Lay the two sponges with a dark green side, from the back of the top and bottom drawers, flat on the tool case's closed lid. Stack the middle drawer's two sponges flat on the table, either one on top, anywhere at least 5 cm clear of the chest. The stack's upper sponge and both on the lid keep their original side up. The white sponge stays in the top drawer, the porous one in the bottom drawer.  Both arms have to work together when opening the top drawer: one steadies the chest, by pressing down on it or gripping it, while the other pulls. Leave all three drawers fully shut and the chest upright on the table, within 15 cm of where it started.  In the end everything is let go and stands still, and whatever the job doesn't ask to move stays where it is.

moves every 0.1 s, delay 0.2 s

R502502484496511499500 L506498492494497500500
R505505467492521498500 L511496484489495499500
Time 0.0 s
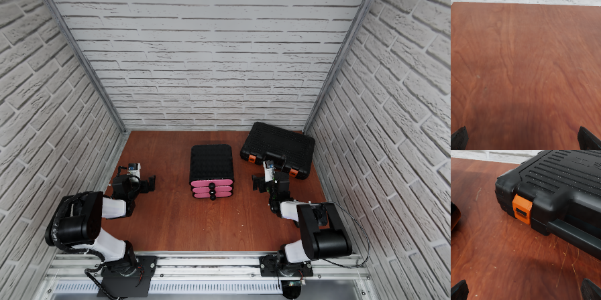C551 R548701373479545587597500523094 L402708373504547588600496497093

R499498450492527497500 L522475481489494500500
R499492443494530496500 L527459482492494501500
R499488442496530495500 L530447486494494502500
R503490442497531494500 L530446486495493502500
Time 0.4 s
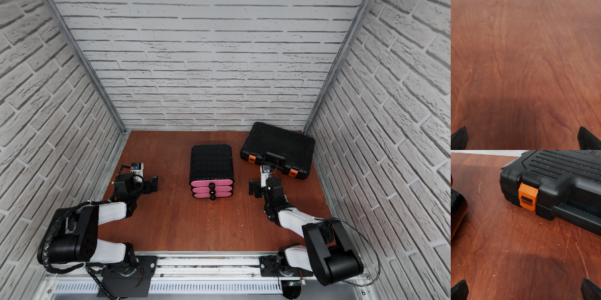C551 R541698361490548587599500511094 L411700369504551586600497497093

R507489441498533494500 L534450487493496502494
R508480442502534495500 L538453488492499503494
R494467447507529499500 L550462494489510505479
R482461451510523500500 L560469498486518506482
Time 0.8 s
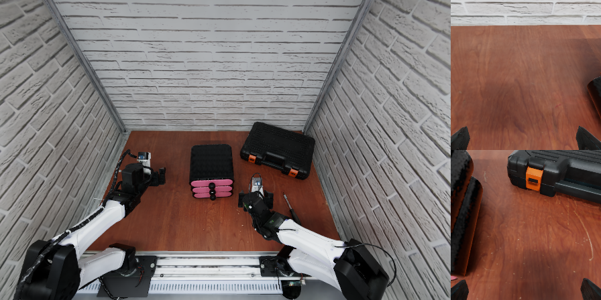C551 R531694342505552585600498495094 L426679368506551586600499494088

R452466470512507500481 L563485503483524507469
R424470486515492501481 L564498504481528508479
R411470499518482502473 L561505504481530508468
R408468506519478503483 L560505503481531508479
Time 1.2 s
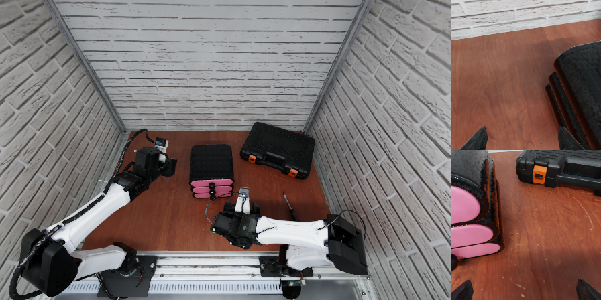C551 R512687330508549587600499491076 L446668371520560577596502474049

R430476507515483501482 L559503501481531508470
R451485504511489499491 L557503497480530508481
R475490503508495499495 L547497503487522505480
R488490502506499499500 L537493510494514502490
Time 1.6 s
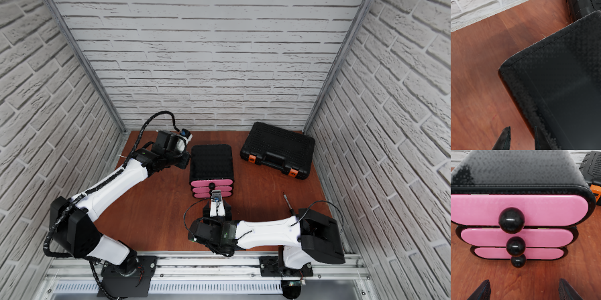C551 R490684330490539591599500511051 L466668376535574558585502447009

R495489502505501500500 L519495506497508501500
R497490502504501500500 L509497502498504501500
R498491502504502500500 L504500496498503501500
R498491502504502500500 L503500496
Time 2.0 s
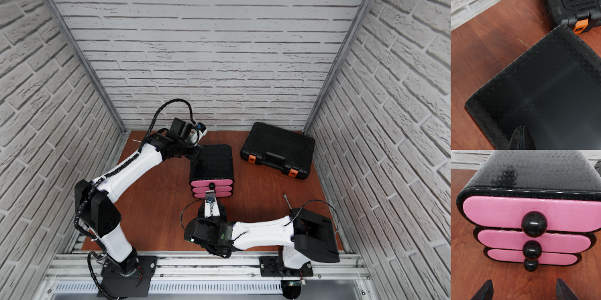C551 R487684330488538592599499514051 L474666380539577551579501438000

R498492501503502500500 L504499498
R499495501 L504499499
R501498501 L504499499
R502501500 L503500499
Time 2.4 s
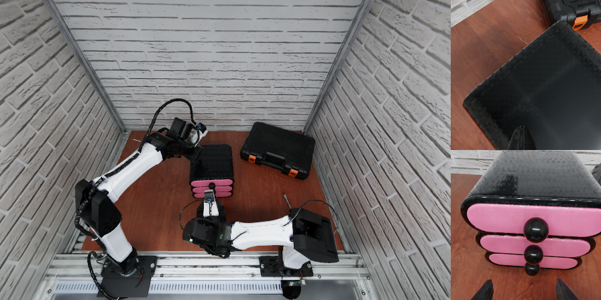C551 R486682331488535593599499513051 L474666379539578550578501438000

R502502500
R501502500
R501502500
R501502500
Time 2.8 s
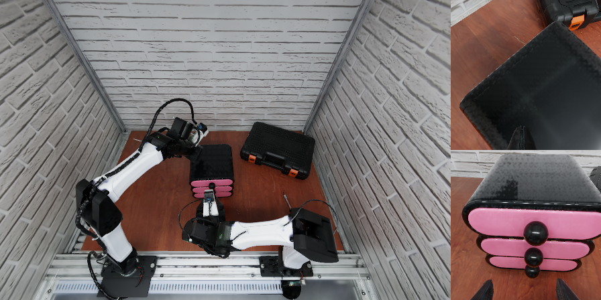C551 R486681331489534593599499512051 L475666379539578549577500437000

hold
hold
hold
L504502503501500499500
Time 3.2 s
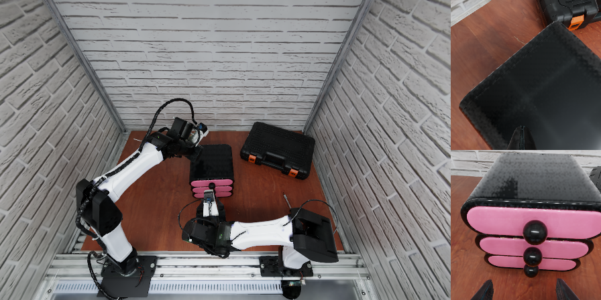C551 R487682331489535593599498512051 L475666379540578549577500437000

R501501500 L509505506502501498500
R499500500 L512511506502501498500
R498500500500499501500 L514515505502501498500
R495499509500497502500 L510518503
R492498519500495502500 L505520502
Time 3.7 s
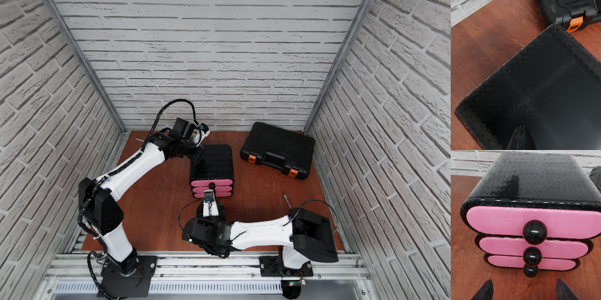C551 R487682331489535593599498512051 L478668380541577549577500436000

R494500530500495502500 L502519502
R497502536500496502500 L501518503
R496502532500496502500 L501516503
R494503527499496502500 L500516502
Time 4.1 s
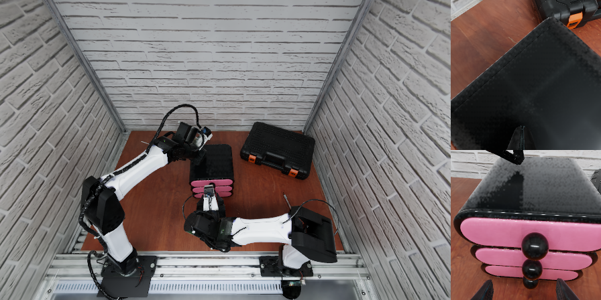C551 R487681339490534593599498512051 L479673379541577548576500435000

R495505519499497501500 L499517500500499500500
R498506514499498501500 L496520496497499502500
R497503508 L494520493496499503500
R496501504500498502500 L493520492495499503500
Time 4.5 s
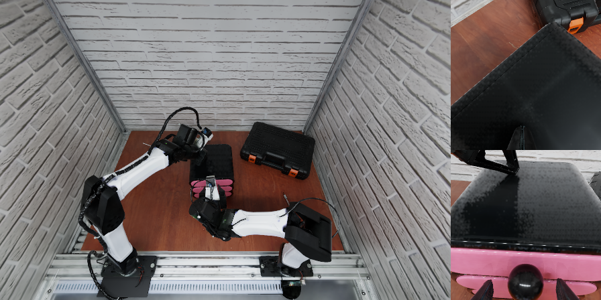C551 R488682346491535593599497511051 L480674381543574551576501435000

R496501501499497502500 L493520492495499503500
R496501501499498502500 L493520491494499504500
R496501501499498503500 L493520491494499504500
R496501501499498503500 L493520491494499504500
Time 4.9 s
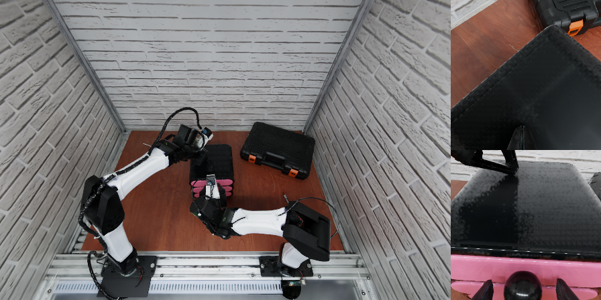C551 R488683347491535593599497511051 L480674382544574552576501435000

R497501501500498502500 L493520491494499504500
R498501500 L493520491494499504500
L493520491494499504500
R500502500 L493520491494499504500
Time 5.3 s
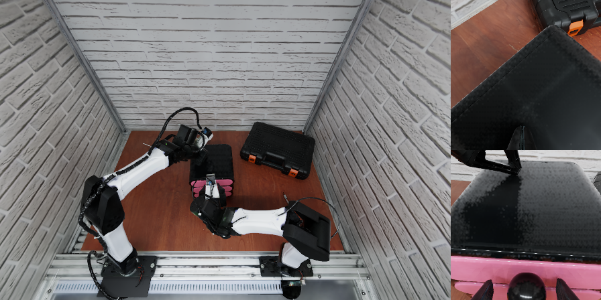C551 R487682348489535593599499512051 L480674382544574552576501435000

L493520491494499504500
L493520491494499504500
L493520491494499504500
R501502500 L493520491494499504500
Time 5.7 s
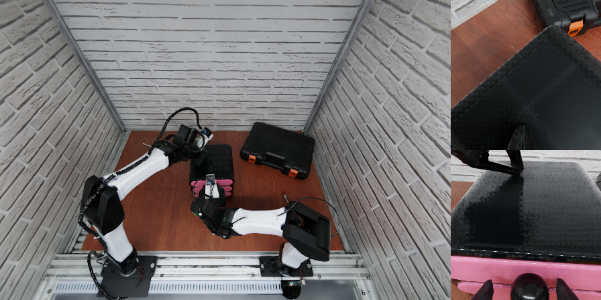C551 R487683348488534593599499513051 L480674382544573552576501435000

R501501500 L493520491494499504500
L493520491494499504500
L493520491494499504500
L493520491494499504500
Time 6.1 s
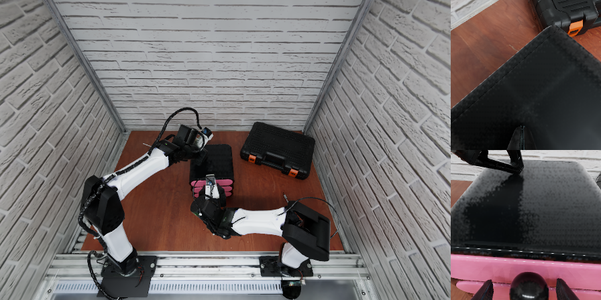C551 R487683348488535593599499513051 L480674382544573552576501435000

R501500500500500500472 L493519491494499504500
R501500500500500500472 L493520491494499504500
R500499500500500500485 L493520491494499504500
R499499499499499501492 L493520491494499504500
R499499499499500501492 L493519491494499504500
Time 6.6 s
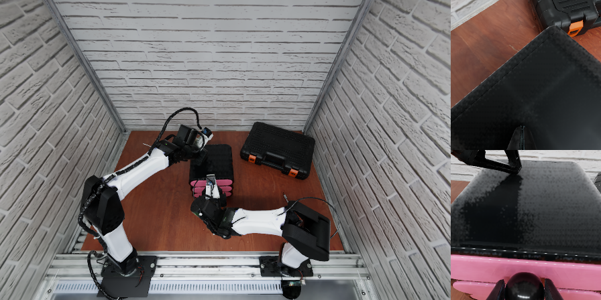C551 R487683348489534593599498512031 L480674382544573552576501435000

R499500499499500501492 L493519491494499504500
R501500495499501500490 L493520491493499504500
R504501490499502500490 L493519491493499504500
R509502476500504499490 L493519491493499504500
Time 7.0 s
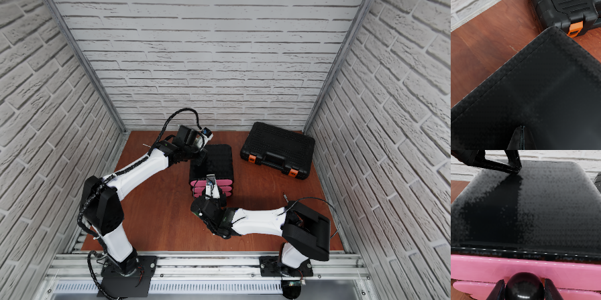C551 R487683348489534593599498512031 L480674382544573553576501435000

R514504462500505499490 L493519491493499504500
R517504451500506499490 L493520491493499504500
R520504447501506499490 L493520491493499505500
R522503447501506499490 L493519491493499504500
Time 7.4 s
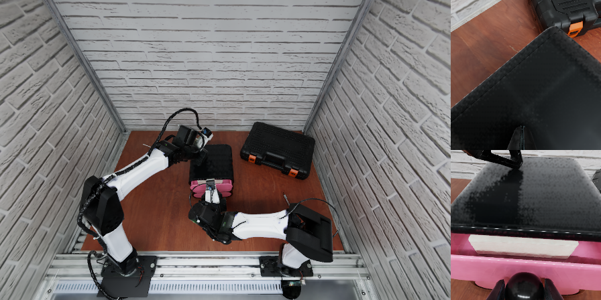C551 R488683339489535593599498512031 L480673382544573553576501435000

R524502448501506499490 L493519491493499504500
R523500449501506499490 L493519491493499504500
R522499451501506500490 L493520492493499505500
R516499460501505500490 L493519492494499505500
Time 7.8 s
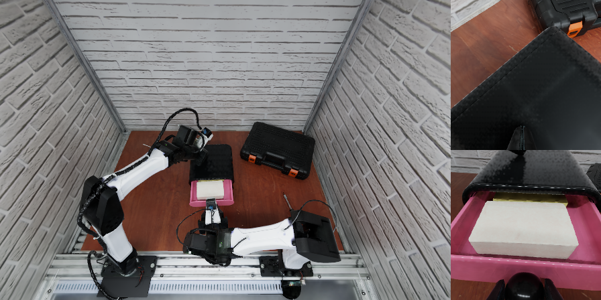C551 R489683320489535593599498513031 L480673381544573552576501435000

R511500469500503500490 L493519492494499505500
R508500479 L493519492493499505500
R505501484500502501490 L493519492493499505500
R503501490 L493519492493499504500
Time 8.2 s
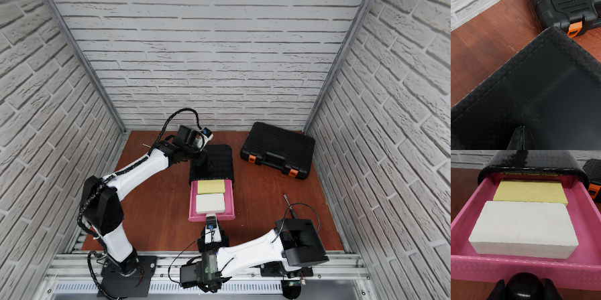C551 R489683308489535593599498512031 L480674381544573552576501435000

R500501495500501501490 L493519492494499504500
R500501497500501501514 L493519492494499505500
R501501497500500501514 L492519492494499505500
R501501497500500500511 L492519492493499505500
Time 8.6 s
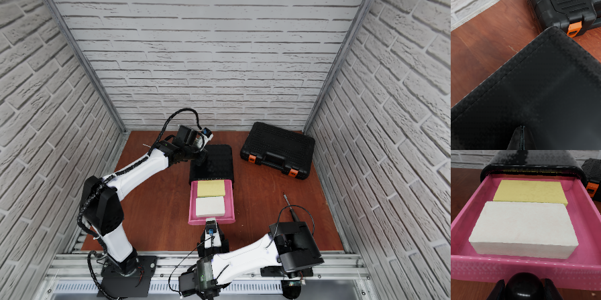C551 R489683306489535593599499512033 L480674381545573552576501435000

R501499498 L493519492493499505500
R501498499 L493519492493499505500
R501497499502499497500 L492519492494499505500
R501497499502499497500 L493519492494499505500
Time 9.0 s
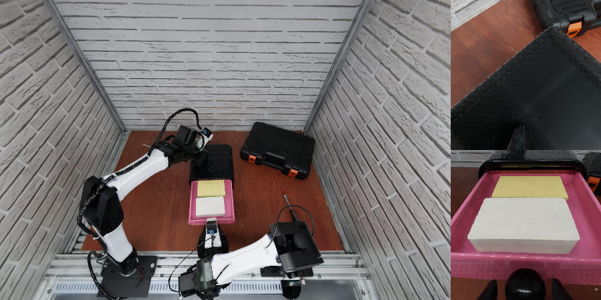C551 R489684306489536593599502511044 L480673381545573552576501435000

R502497500502499497500 L492519492494499505500
R501497500 L492519492493499505500
R501497501 L493519492493499505500
R500497501 L493519492493499505500
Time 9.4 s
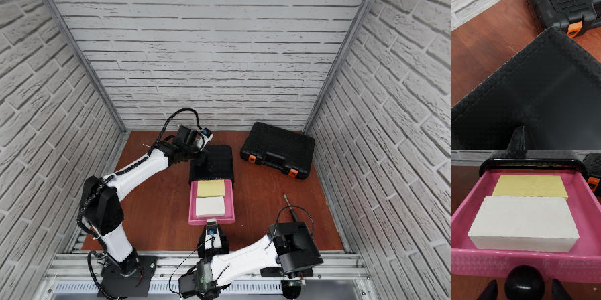C551 R489684306490536593599500511044 L480673381545573552576501435000

R499497501 L492519492494499505500
R499497501 L493519493494499505500
R499497501 L492519492494499505500
R499498500 L492519492493499505500
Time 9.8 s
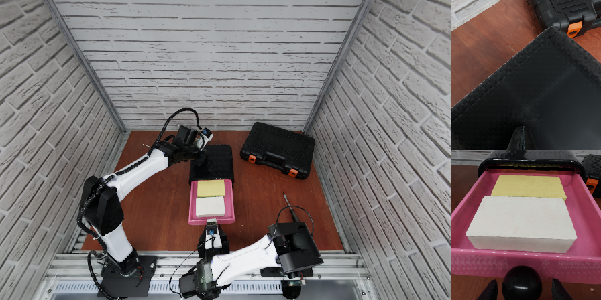C551 R490684306490536593599499511044 L480673381545573552576501435000

R499498500 L492519492493499505500
L493519492493499505500
L493519492494499505500
L492519492494499505500
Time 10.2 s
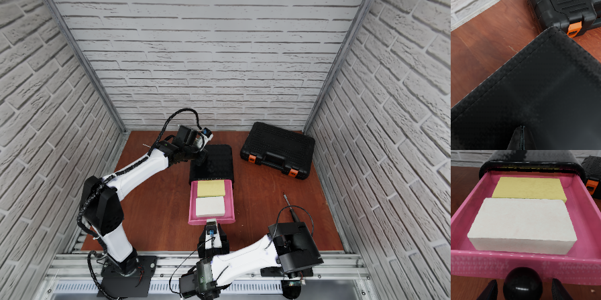C551 R490684306489535593599499512044 L480673381545573552576501435000

L492519492494499505500
R504487500501500497500 L493519492493499505500
R508474500501500494500 L493519492493499505500
R504460498497495489500 L492519492493499505500
R501452498493490486500 L493519492494499505500
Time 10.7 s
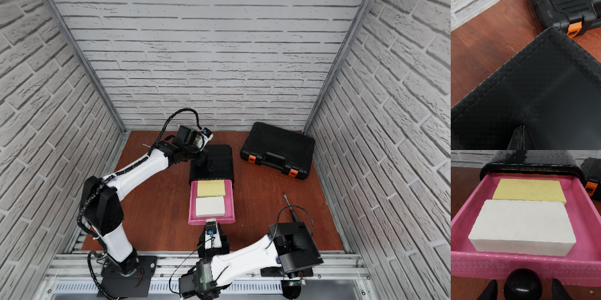C551 R489681306490535593599496512044 L480673381545573552576501435000

R496460501483477480495 L493519492494499505500
R493474505475467473495 L493519492494499505500
R498491510471462469493 L493519492493499505500
R500503510469459468500 L493519492493499505500
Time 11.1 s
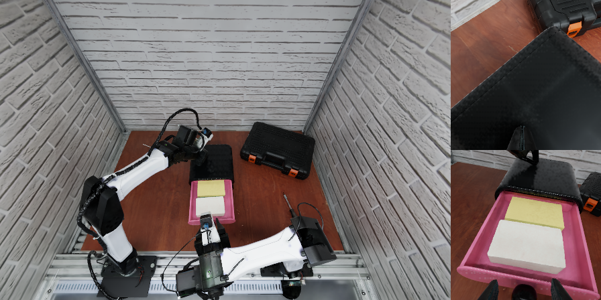C551 R489666306482545588595487526040 L480673381545573552576501435000

R499506508470454470494 L493519492493499505500
R496502506472450475500 L493519492494499505500
R493497506477446482493 L493519492494499505500
R492493506481442488495 L493519492493499505500
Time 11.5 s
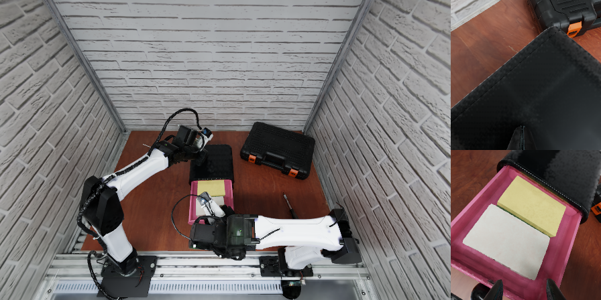C551 R495666315480573565575469558032 L480673381545573552576501435000

R494492508487440495493 L493519492493499505500
R494489509491439500500 L493519492493499505500
R496489507492437504494 L493519492494499504500
R497488504493435505500 L493519492494499504500
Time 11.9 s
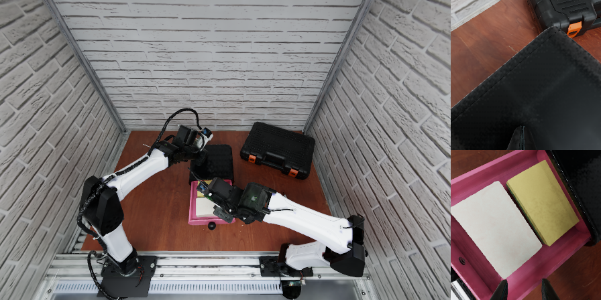C551 R501666323472587540538473588024 L480673381545573552576501435000

R497489511495454506500 L493519492493499505500
R496493518496473506500 L492519492493499505500
R493493511497486507500 L492519492493499505500
R489492503498490508500 L493518493494499505500
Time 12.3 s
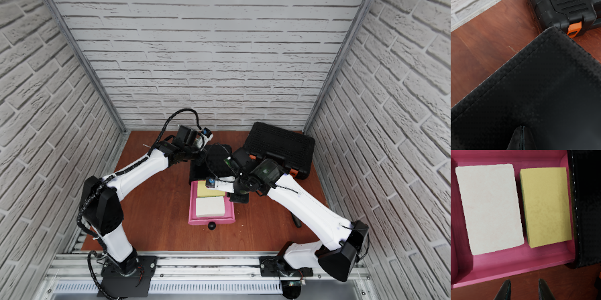C551 R506665332463591521502479598021 L480673381545572553576501435000

R487491496499492509500 L493519493494499505500
R487491496499494509500 L492519493494499505500
R487492497499496509500 L492519492493499505500
R488492498499496509500 L493519492493499505500
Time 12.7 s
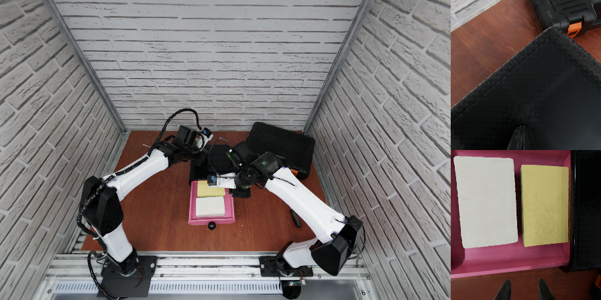C551 R506665333462591518496479598021 L480673381545572553576501435000

R489492498500497508500 L492519492493499505500
R490492500500498507500 L492519492493499505500
R492493500501499506500 L493519492493499505500
R495495500501499504500 L493519493494499505500
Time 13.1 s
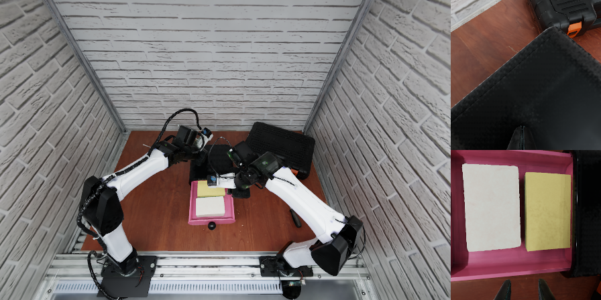C551 R504664332458589515495481598021 L480673381545572553576501435000

R498497500 L493518493494499505500
L493519493494499505500
L492519492493499505500
R502501500 L492519492493499505500
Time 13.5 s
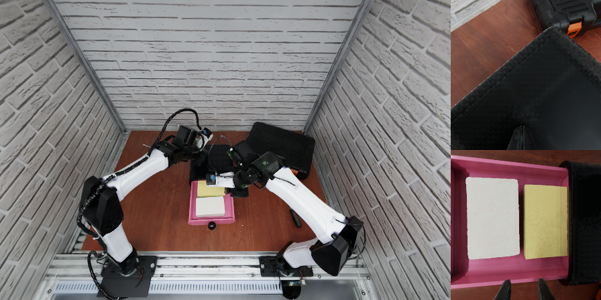C551 R502663332454588515494480598021 L480673381545572553576501435000

R502502500 L493519492493499505500
R502502500 L492519492493499505500
R502502500 L493519493494499505500
R501502500 L493519493494499505500
R501502500 L492519493493499505500
R501502499 L492519492493499505500
R501502499 L492519492493499505500
R501502499 L493519492494499505500
R501502499 L493519493494499505500
R501502499 L492519492493499505500
R501502499 L492519492493499505500
R490505507500501500500 L492519492493499505500
R478509514500503501500 L492519492493499505500
R463516523499503501500 L493519493494499505500
R451521528498502502500 L493519493494499505500
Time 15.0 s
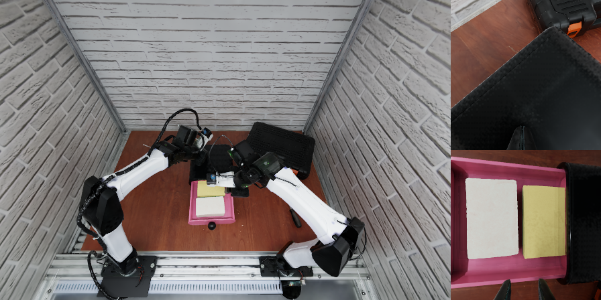C551 R502663333454587516495480598021 L480673381545572553576501435000

R455523527500502503500 L493519493494499505500
R463523523503502505500 L492519492493499505500
R477524515504501505500 L492519492493499505500
R487531508503501503500 L492519492493499505500
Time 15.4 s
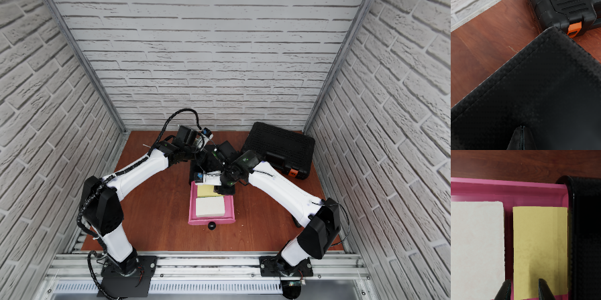C551 R490672339455588513494483598021 L480673381545572553576501435000

R493531505501501501500 L492519492493499505500
R494525503501501500500 L493519492493499505500
R494515504 L493519493494499505500
R494512503501501501500 L493519493494499505500
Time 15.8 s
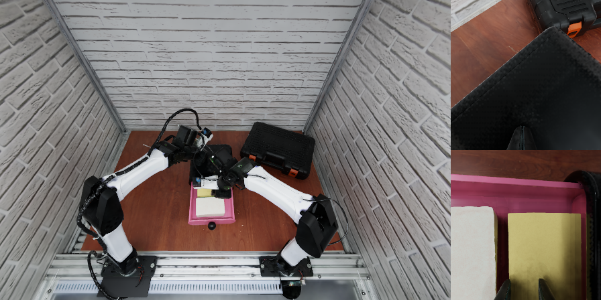C551 R489682339455588512494483598021 L480673381545572553576501435000

R496509502500501500500 L493519493494499505500
R497506501 L492519492493499505500
R498505497499502499500 L492519492493499505500
R498505493 L493519492493499505500
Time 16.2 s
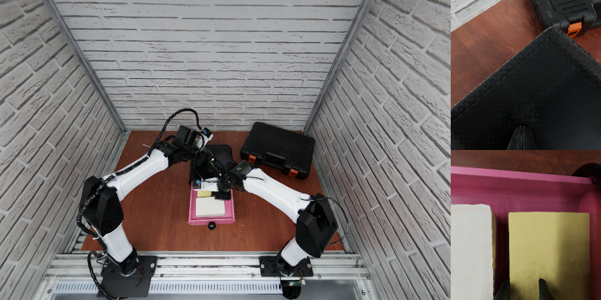C551 R489684339454588513494483598021 L480673381545572553576501435000

R499504485 L492519492493499505500
R499504478 L492519493493499505500
R501502475497501499500 L493519493494499505500
R504501478496501498500 L493519493494499505500
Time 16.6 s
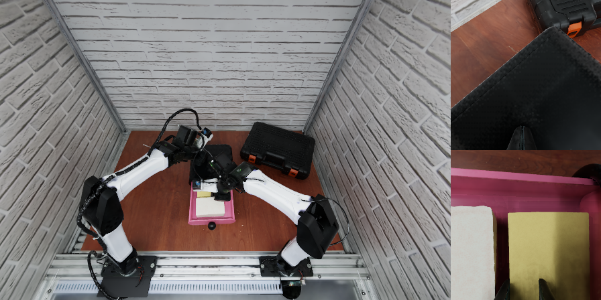C551 R488684337454588515495481598021 L480673381545572553576501435000

R505496486496501497500 L493518493494499505500
R506491491496501497500 L492519492493499505500
R504484495498501497500 L492519492493499505500
R501477500 L492519492493499505500
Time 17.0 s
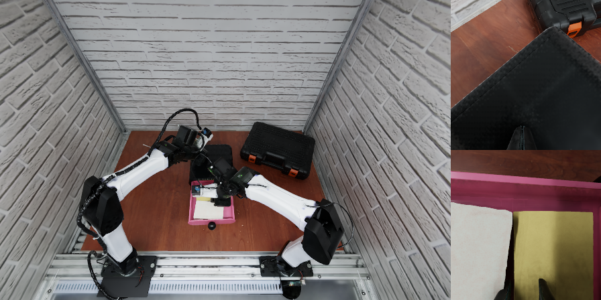C551 R489684332455589512494484598021 L480673381545572553576501435000

R498478503500501500500 L492519492493499505500
R497483505 L493519493493499505500
R498493507498504500513 L493519493494499505500
R497498510496506501513 L493518493494499505500
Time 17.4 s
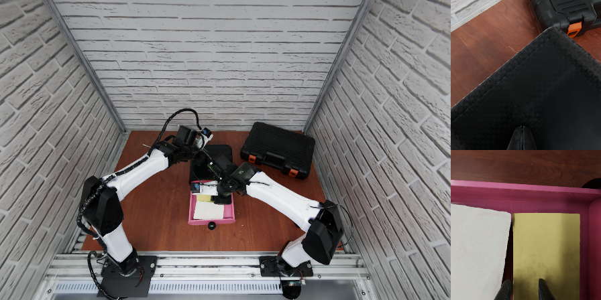C551 R489678332455589512494483598021 L480673381545572553576501435000

R497502513494509501531 L493519493494499505500
R496503516492512501524 L492519492493499505500
R495501515494510501526 L493519492493499505500
R494500513495507501513 L493519492493499505500
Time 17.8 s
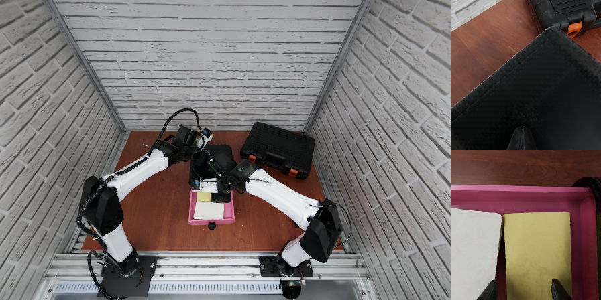C551 R489677335456589513500486599056 L480673381545572553576501435000

R495499508497504501507 L493519492493499505500
R496499505497503501500 L493519493494499505500
R496499502498502501500 L493519493494499505500
R496498502 L493519493494499505500
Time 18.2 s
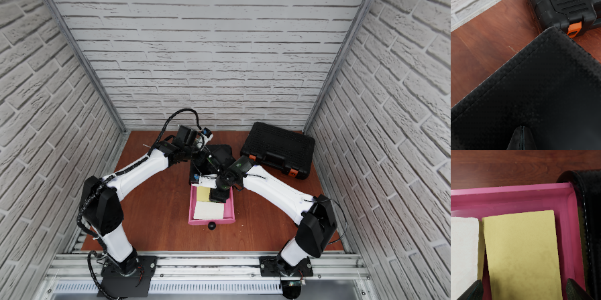C551 R488678337457589513505488599068 L480673381545572553576501435000

R496498502 L492519492493499505500
R496499502 L492519492493499505500
R497499502 L493519492493499505500
R498500501 L492519492493499505500
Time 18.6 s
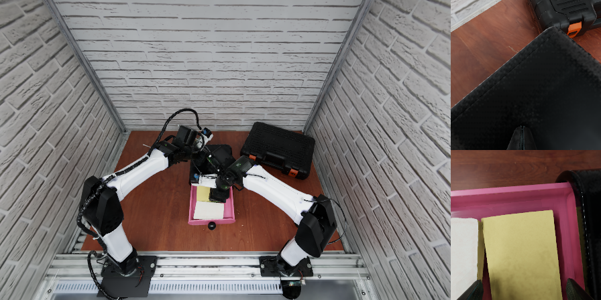C551 R488677338457589513506488599068 L480673381545572553576501435000

L493519492493499505500
L493518493494499505500
L493518493494499505500
L493518493494499505500
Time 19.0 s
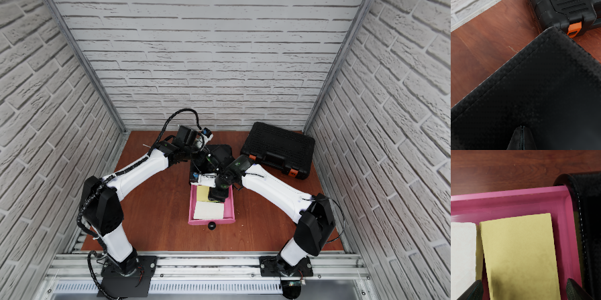C551 R488677338457589512507490599068 L480673381545572553576501435000

L493519492493499505500
R497503502501502501500 L493519492493499505500
R494506504502504502500 L493519492493499505500
R494511503502503502500 L493519492493499505500
R496517502501501501500 L493519493494499505500
